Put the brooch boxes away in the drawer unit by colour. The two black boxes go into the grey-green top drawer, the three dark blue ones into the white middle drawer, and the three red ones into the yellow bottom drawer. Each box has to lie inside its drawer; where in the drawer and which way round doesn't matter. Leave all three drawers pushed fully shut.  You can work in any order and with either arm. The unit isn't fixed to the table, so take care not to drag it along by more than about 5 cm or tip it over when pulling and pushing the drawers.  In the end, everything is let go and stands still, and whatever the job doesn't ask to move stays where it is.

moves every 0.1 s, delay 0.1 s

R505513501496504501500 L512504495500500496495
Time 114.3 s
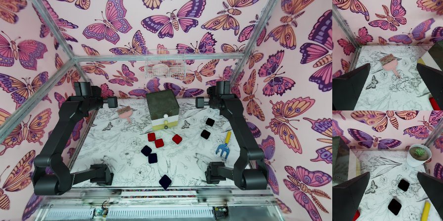C551 R562631377499566575600500502087 L410626373499562579600500501087

R510527502493508503500 L524507490501500492500
R517543504489513504500 L542512483501501486493
R520551505487516505500 L553515480501502482495
R522557506485517505495 L560518481500503481490
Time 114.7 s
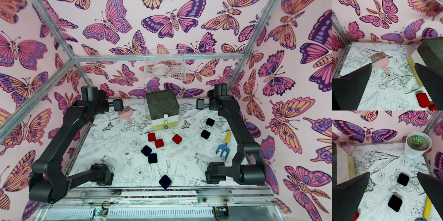C551 R568646378507576565599503486087 L426630368511561579599484499071

R522558505485518505495 L561517483499504481500
R522556505486518504500 L562518485498504481490
R522556505486517503500 L562518486497504481500
R518548505489515503495 L563518488496504482491
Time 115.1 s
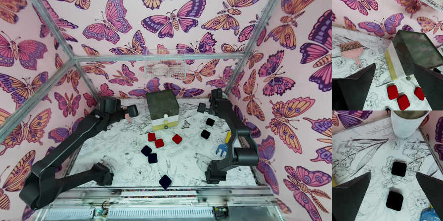C551 R575666379516586548593503464082 L448637362528557577592462495063

R515542504490513502500 L563518490494503483500
R511531503493510501500 L562518493494502483491
R509523502495507501500 L561518494494501484500
R505511501498504500500 L552515497494500487494
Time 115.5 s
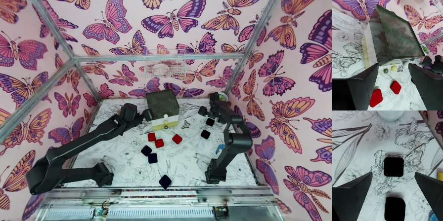C551 R581681380521592533586499449077 L473644358544555572581441495053

R501503501 L544513497494499489500
L532508498496499492500
L522506499497499494500
L510502500499499497500
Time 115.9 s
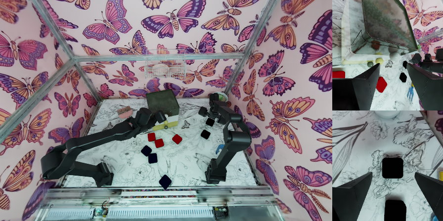C551 R582683381522592532585498447077 L490650357550553568572430501050

L504501501
hold
hold
hold
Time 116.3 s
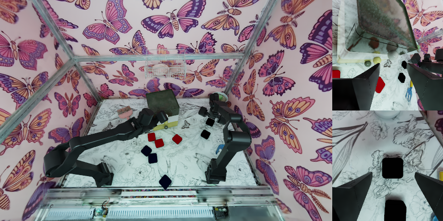C551 R582683381522592532585498447077 L491650358550553568571430501050

hold
R502513500 L506505507
R503526501 L512509515
R503533500 L515513520500500500491
R500535499 L516513520500500499491
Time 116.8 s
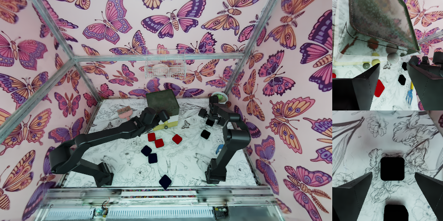C551 R583691381522592532584498446077 L495653362550553569571430502042

R499525500 L511511515
R499516500 L507507510
R500506500500500500460 L503502505500500500460
R500503499499500500460 L502500502500500500460
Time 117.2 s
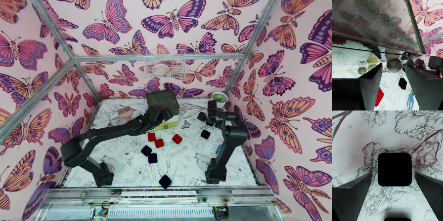C551 R583699381522592532584498446062 L498657367551553568571429502028

R500501499499500500460 L500499501500500500473
R500500500500500500460 L500499501500500500475
R500500500500500500460 L504500486499501500475
R500501500500500500460 L507499472498502500475
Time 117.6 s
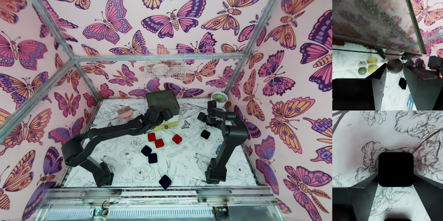C551 R583699380522592531584498446053 L499657366551553568571430502026

L511500457497504500490
L512500453496504500490
L511500452496504500490
L511499453496504499490
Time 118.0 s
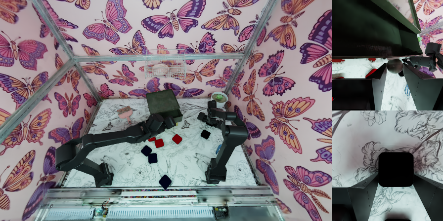C551 R583699381522592531584498446053 L504657347554557562571430501026

L510499456496504500490
L510499458496504500490
L508499468497503499490
L505499477498502500490
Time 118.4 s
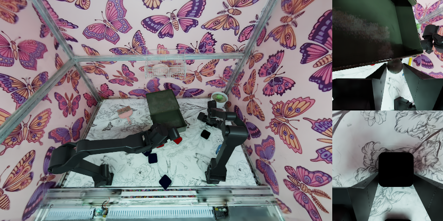C551 R583699381522592531584498446053 L508657331557559556572430500026

L503499488499501500520
L502498495499500499520
L500499500500499499519
hold
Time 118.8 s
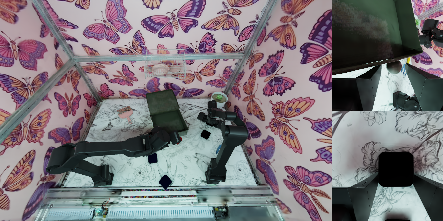C551 R583699381522592531584498446053 L508657328558560555571430501046

hold
hold
hold
R500486500 L491492493500501501500
R500474499 L482483487
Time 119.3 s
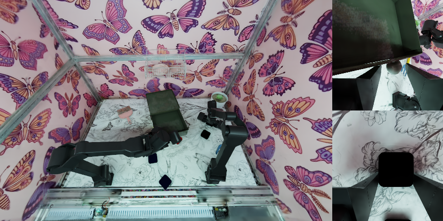C551 R583698380522592531584498446053 L507656327558560555571430501045

R492454499501497500490 L466489477497505506500
R484444497501494501490 L454499470494509512500
R471443493500489500490 L442511477491508515500
R463448489500485500490 L436514488491504515500
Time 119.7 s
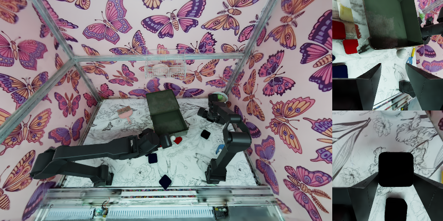C551 R577678379519593532588498453053 L490653317554571545579439499045

R457450488500483500490 L433518504490496514500
R456451488500482500490 L435517514491490511500
R453453487500481501490 L438518525491482508500
R451457486500480501490 L440518530491477507500
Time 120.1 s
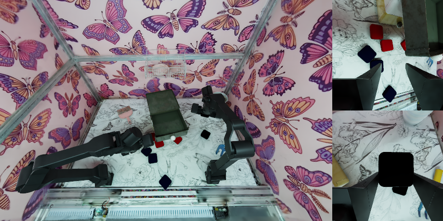C551 R559659374511593536597498476053 L464660322537584541587453518045

R448461485501478500490 L442517535491472504500
R446465485501476500490 L444517538492471503500
R442471484500475500490 L446518541492470502500
R441475484500475500490 L448517542493471501500
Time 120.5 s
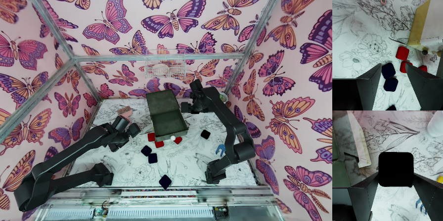C551 R538645368498593537600499509053 L441667336516590541574462556045

R438483484501475500490 L448516543493472500500
R438488484501475501490 L450515543493474499500
R438496484500475500490 L455514538494479498500
R440499484500477500490 L461513532495483498500
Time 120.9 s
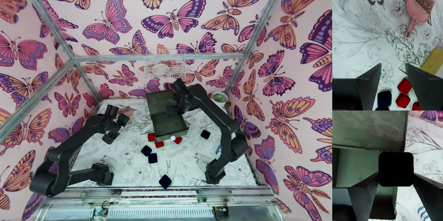C551 R515641363486593535592499539053 L423672351503593536550467580045

R448503486500481501490 L472509525497489498500
R456505489500484501490 L479507518498492499500
R469504493501489501490 L489504509499496499500
R478503495501492500490 L496502503
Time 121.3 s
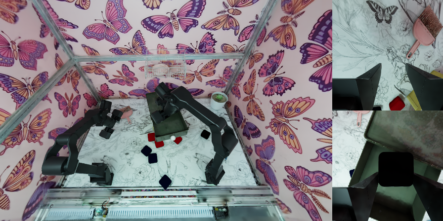C551 R496643357478593530579500561053 L412676359500595532537470588045

R490501497500497500490
R497500499
hold
R500498501
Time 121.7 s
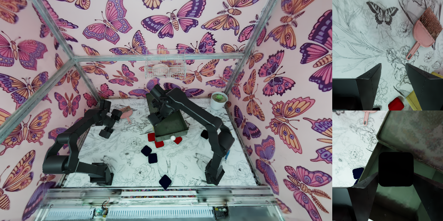C551 R492644356477593529576499565053 L412676360501595532536470588045

R499498500
hold
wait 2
R501512497500497500490
R502525494500494500490
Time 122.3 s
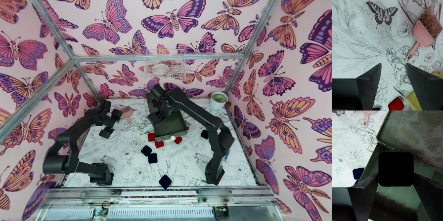C551 R492645356476593529576499565053 L412676360501595532536470588045

R501534499500496500490
R499536506
R498528509
R498519509
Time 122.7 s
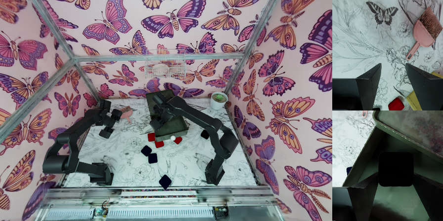C551 R492658357475593528574499568053 L412676360501595532536470588045

R499508505501500500514
R501502503501500500512
R502500501500500500511
hold
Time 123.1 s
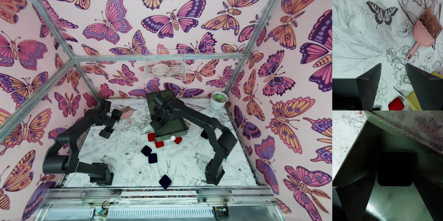C551 R492660358475593528574499568064 L412676360501595532536470588045

hold
hold
hold
hold
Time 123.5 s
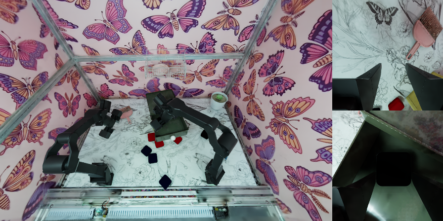C551 R492660358475593528574499568063 L412676360501595532536470588045

hold
R501489495
R501479489
R503463491
R504453494
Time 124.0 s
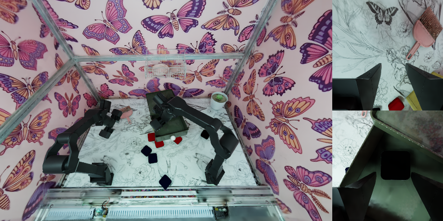C551 R492652355475593528573499568063 L412676360501595532536470588045

R519459497500506500500
R531471498499511500500
R550482500499519500500
R561486499499523499500
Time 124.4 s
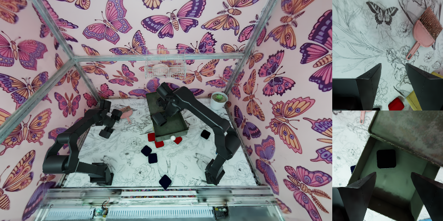C551 R501640355478593530580500560063 L412676360501595532536470588045

R567492498499527500505
R567498498499529500505
R566508498500531500505
R565515499499533499500
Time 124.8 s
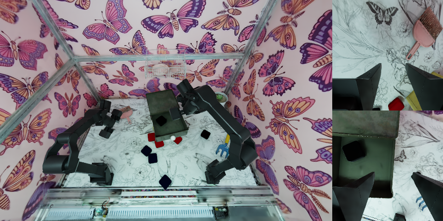C551 R531637354493593536598499521069 L412676360501595532536470588045

R560528499499533499500
R556536500500533500500
R548546500501530500505
R542551501501528500505
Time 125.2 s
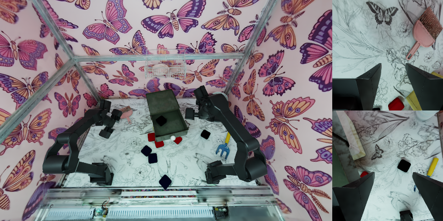C551 R551648354508593535598498482070 L412676360501595532536470588045

R533555501501523499500
R527557501501520499500
R520551501501515499500
R515545501500512500500
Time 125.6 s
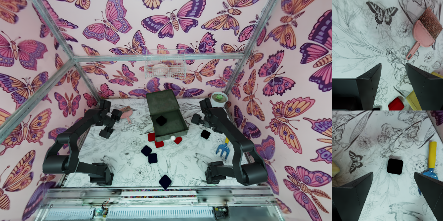C551 R564670355520592533588498452074 L412676360501595532536470588045

R509532501500508500500
R506523501500506500500
R503510501501503500500
R501503500
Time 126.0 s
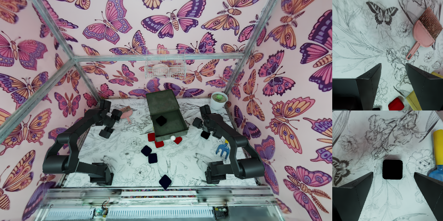C551 R568682355524592531582498443074 L412676360501595532536470588045

hold
hold
hold
R500513499
R500527497500501500500
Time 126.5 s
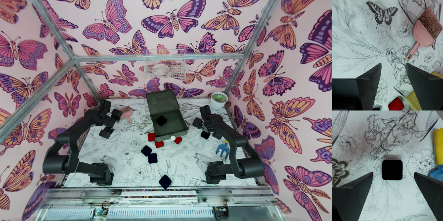C551 R568683355524592531582498443074 L412676360501595532536470588045

R500536496
R500537498
R501527499
R500516500
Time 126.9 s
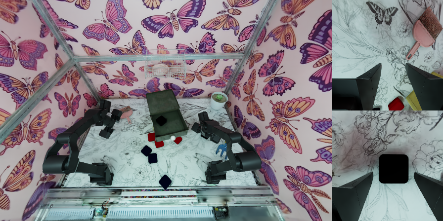C551 R568697354524592531582498442074 L412676360501595532536470588045

R500507499500500500460
R500504499499501500460
R500501500499500500460
R500500500500500500460
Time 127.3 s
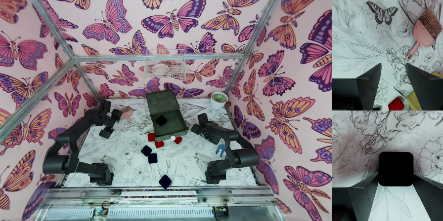C551 R568699354524592531581498442053 L412676360501595532536470588045

R500501499500500500460
R500501499500500500460
hold
R501487499
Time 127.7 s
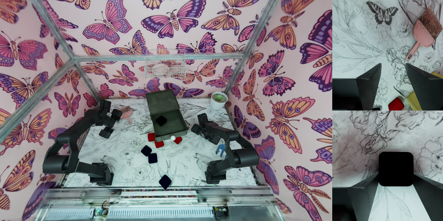C551 R568699354524592531581498442053 L412676360501595532536470588045

R500473500
R498453501
R495441499500498500490
R490433499501495500490
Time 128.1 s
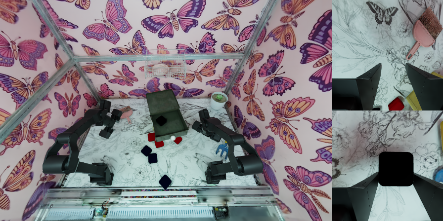C551 R567686354524592530582498442053 L412676360501595532536470588045

R486434497500494500490
R478437497500491500490
R473439497500489500490
R463444497501485500490
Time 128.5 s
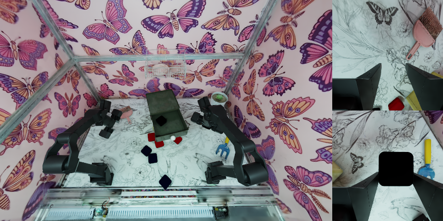C551 R559657353520592533588498453053 L412676360501595532536470588045

R455450498501482500490
R445463499500479500490
R440472499500478500490
R437485500500479501490
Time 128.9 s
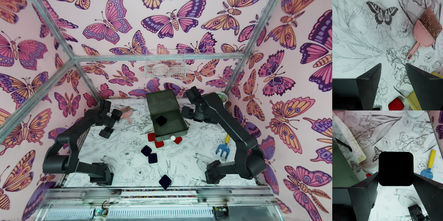C551 R541642352512592537597497475053 L412676360501595532536470588045

R436493501500480501490
R445501502500484500490
R452503501501488500490
R466504501501492500490
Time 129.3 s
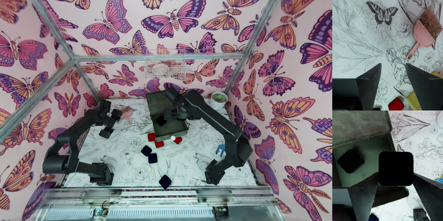C551 R518641352502592538600497500053 L412676360501595532536470588045

R476503501501494500490
R489501501
R496500501
hold
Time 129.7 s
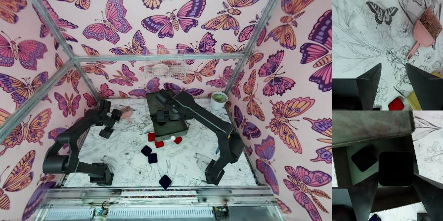C551 R510642352500592539600497507053 L412676360501595532536470588045

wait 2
R500511499
R498524499500498501490
R499535499
R499536500
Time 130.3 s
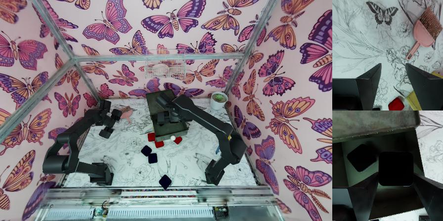C551 R509651352499592538600498508053 L412676360501595532536470588045

R500529500
R501521500
R501510500500500500514
R502503500500500500512
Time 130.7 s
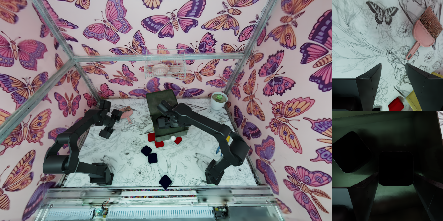C551 R510659352499592538600498509053 L412676360501595532536470588045

R501499500500500500511
hold
hold
hold
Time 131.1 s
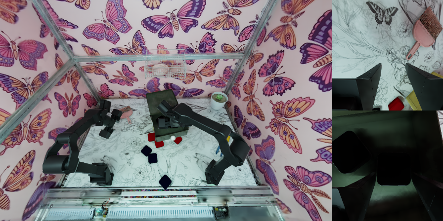C551 R510660352499592538600498508064 L412676360501595532536470588045

hold
hold
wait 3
R500488500
R500475499
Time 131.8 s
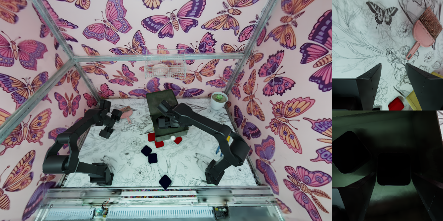C551 R510658352499592538600498508063 L412676360501595532536470588045

R501460497501500501500
R501453495501499502500
R501463479504497508500
R502476463507496514500
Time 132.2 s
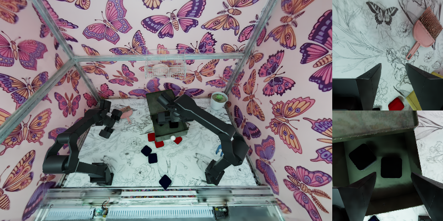C551 R511642349495591541600501510063 L412676360501595532536470588045

R502489452509495520494
R502494449509494524494
R503503455508494526495
R504507461507495529500
